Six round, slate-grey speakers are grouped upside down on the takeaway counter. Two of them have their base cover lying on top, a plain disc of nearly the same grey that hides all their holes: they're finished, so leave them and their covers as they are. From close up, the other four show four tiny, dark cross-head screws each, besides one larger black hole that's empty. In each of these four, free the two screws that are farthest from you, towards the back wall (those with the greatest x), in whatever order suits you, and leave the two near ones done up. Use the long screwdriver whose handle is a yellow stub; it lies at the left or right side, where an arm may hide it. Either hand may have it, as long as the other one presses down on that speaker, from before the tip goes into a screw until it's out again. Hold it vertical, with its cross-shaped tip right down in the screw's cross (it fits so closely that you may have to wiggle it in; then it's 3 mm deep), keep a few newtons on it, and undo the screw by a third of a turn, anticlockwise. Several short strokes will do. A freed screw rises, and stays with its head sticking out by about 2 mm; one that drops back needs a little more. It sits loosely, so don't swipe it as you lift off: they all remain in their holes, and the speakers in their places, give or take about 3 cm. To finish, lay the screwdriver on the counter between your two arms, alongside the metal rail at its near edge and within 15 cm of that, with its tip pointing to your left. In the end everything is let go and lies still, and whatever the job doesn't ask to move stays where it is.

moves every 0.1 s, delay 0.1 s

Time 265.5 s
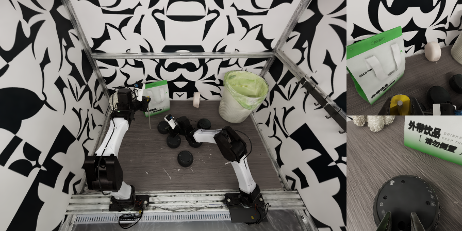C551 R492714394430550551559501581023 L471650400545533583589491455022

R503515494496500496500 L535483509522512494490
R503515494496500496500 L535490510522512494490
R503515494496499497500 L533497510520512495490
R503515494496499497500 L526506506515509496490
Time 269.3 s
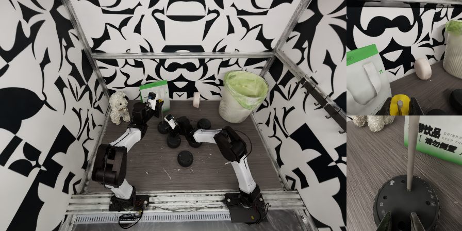C551 R492714394430550551559501581023 L486658402550508586586501449022

R503515494496500496500 L490500502
R503515494496500496500 L492500502
R503515494496500496500 L496500501
R503515494496499497500
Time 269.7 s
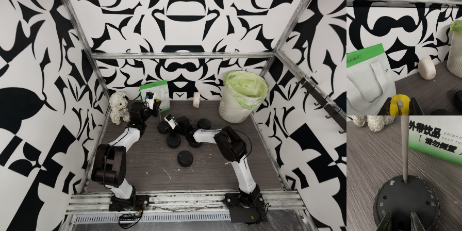C551 R492714394430550551559501580023 L483658403549508587587501451022

R503515494496499497500
R503515494496499496500
R503515494496499496500
R503515494496499496500 L500502500499501502490
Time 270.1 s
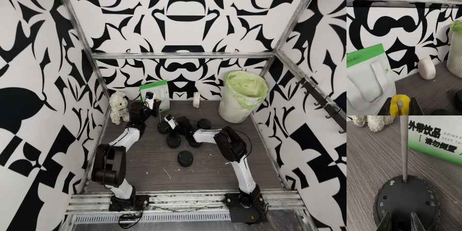C551 R492714394430550551559501580023 L483658403550508587587500450022

R503515494496500496500 L499504500
R503515494496500496500 L499514500495500502490
R503515494496500496500 L498524500491499502490
R503515494496499496500 L502524504489500503490
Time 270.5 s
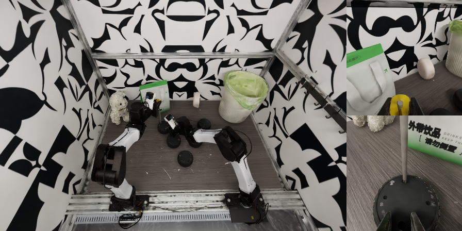C551 R492714394430550551559501580023 L483658403550508586586501450022

R503515494496499496500 L505523508486501503490
R503515494496499497500 L495519509489500498490
R503515494496499497500 L484515506493500493490
R503515494496500496500 L485518492499499495490
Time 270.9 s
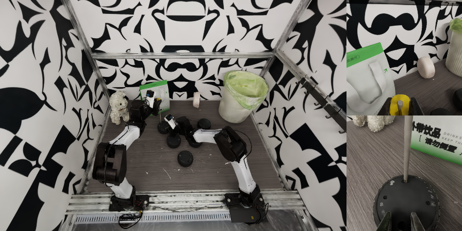C551 R492714394430550551559501580023 L482658405551510585586498449022

R503515494496500496500 L491521481504498499490
R503515494496499496500 L510525479501498508490
R503515494496499496500 L520531484495498515490
R503515494496499496500 L521531500486499514490
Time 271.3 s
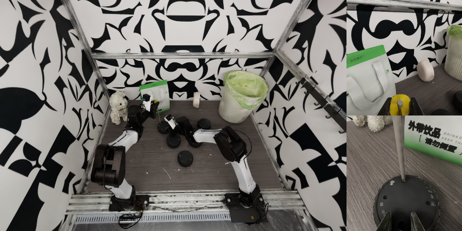C551 R492714394430550551559501580023 L482659400551503586586503449022

R503515494496500496500 L518530510480500511490
R503515494496500496500 L500523520479499502490
R503515494496500496500 L487517523482499494490
R503515494496499496500 L478514509491498491490
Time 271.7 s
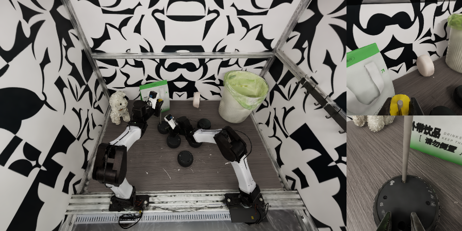C551 R492714394430550551559501580023 L486659405551513585586502448022

R503515494496499496500 L472511499499497489490
R503515494496499497500 L487517484503497496490
R503515494496499496500 L503522475505497503490
R503515494496499496500 L518527479499498511490
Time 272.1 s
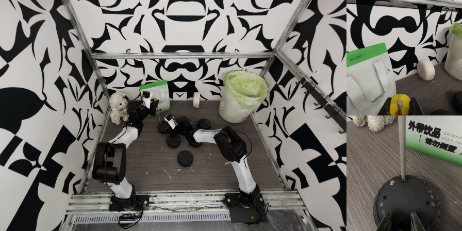C551 R492714394430550551559501580023 L480659402551504586586498449022

R503515494496500496500 L527533487491498516490
R503515494496500497500 L523530503483499513490
R503515494496500497500 L515528514478500508490
R503515494496499496500 L497523518479500500490
